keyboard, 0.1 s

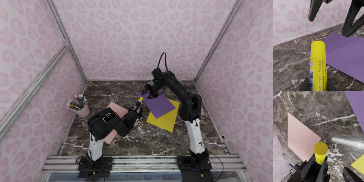R 77 689 535, -60 80 -6, 80 59 -10, 56. L 23 751 486, 33 17 93, 92 16 -35, 25. Camera 847, 1 76 65, 100 -1 0

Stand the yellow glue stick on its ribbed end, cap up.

R> a6 f7 x6 L> x25
